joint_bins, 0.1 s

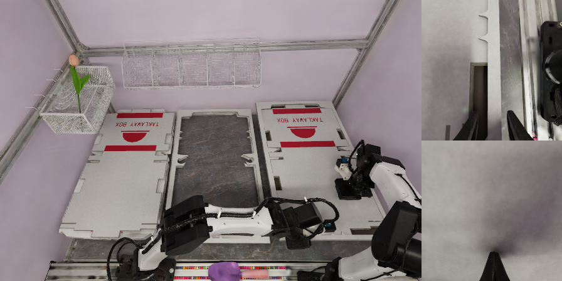R joints -16 92 66 -61 -1 -22, 278 -382 84, 5 0 -100, 8 -100 0, 0. L joints -75 121 94 -27 5 9, 127 -220 80, 5 -57 -82, -100 -9 0, 36. Camera -93 46 876, 60 8 -79, 9 -100 -3

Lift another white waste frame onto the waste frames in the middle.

128 129 127 128 128 128 0 128 128 127 129 129 128 96
